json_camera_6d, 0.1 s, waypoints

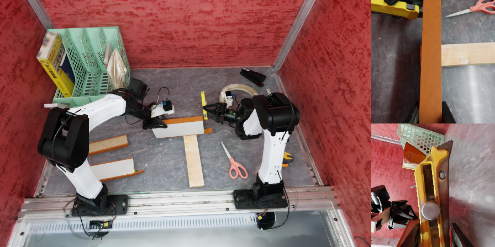R 95 -62 937, -93 -25 28, 18 37 91, 34. L -89 0 868, 67 36 65, 6 84 -54, 22. Camera 848, 1 -53 -85
{"right": {"position": [0.095, -0.062, 0.937], "rotation": [0.335, -0.895, 0.294, 0.176, 0.366, 0.914], "gripper": 0.034}, "left": {"position": [-0.089, 0.000, 0.868], "rotation": [0.740, -0.398, -0.543, 0.060, 0.842, -0.536], "gripper": 0.022}}

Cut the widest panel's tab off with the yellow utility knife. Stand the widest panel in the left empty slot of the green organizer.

{"right": {"position": [0.093, -0.048, 0.951], "rotation": [0.336, -0.886, 0.319, 0.168, 0.390, 0.905], "gripper": 0.000}, "left": {"position": [-0.089, 0.000, 0.868], "rotation": [0.740, -0.397, -0.543, 0.054, 0.840, -0.540], "gripper": 0.000}}
